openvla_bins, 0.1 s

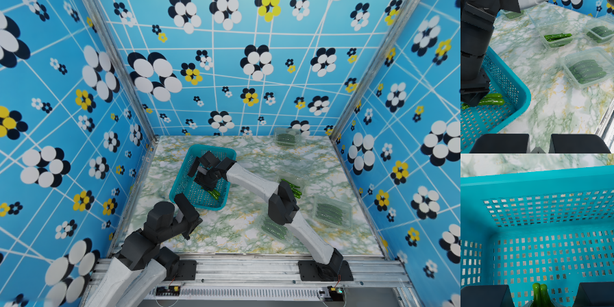R -113 169 923, -57 41 71, 24 -74 62, 19. L -114 255 702, 66 -9 75, 64 59 -50, 0. Camera 875, -1 -64 -77

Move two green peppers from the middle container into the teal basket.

128 130 131 128 129 127 51 129 127 128 129 129 127 0
